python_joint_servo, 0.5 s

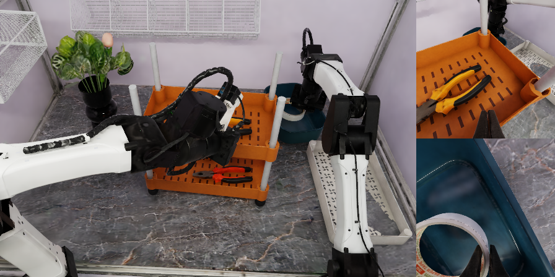R joints 0 143 134 -62 6 20, 562 -328 60, 32 -11 -94, -38 -93 -3, 8. L joints -64 83 72 -21 -23 -12, 249 -56 264, 69 -53 -50, -62 -79 -1, 0. Camera -249 -4 768, 69 -1 -72, 0 -100 1
right.servo_j([-0.009, 2.496, 2.338, -1.082, 0.096, 0.352])
right.gripper.move(0.008)
left.servo_j([-1.117, 1.440, 1.262, -0.373, -0.400, -0.218])
left.gripper.move(0.000)

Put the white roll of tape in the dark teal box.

right.servo_j([0.002, 2.526, 2.244, -0.986, 0.112, 0.348])
right.gripper.move(0.000)
left.servo_j([-1.124, 1.445, 1.234, -0.332, -0.424, -0.224])
